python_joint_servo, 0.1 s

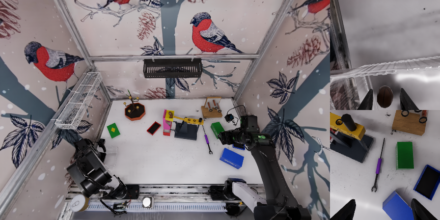R joints -5 58 60 -59 -11 -17, 255 -292 216, 55 15 -82, 27 -96 0, 76. L joints 46 81 35 -27 3 52, 188 487 21, 23 18 -96, -9 -97 -21, 34. Camera -121 34 899, 64 2 -77, 1 -100 -2
right.servo_j([-0.080, 1.009, 1.046, -1.038, -0.193, -0.298])
right.gripper.move(0.076)
left.servo_j([0.797, 1.417, 0.611, -0.473, 0.056, 0.905])
left.gripper.move(0.034)

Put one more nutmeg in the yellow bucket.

left.servo_j([0.797, 1.417, 0.611, -0.471, 0.056, 0.905])
left.gripper.move(0.033)
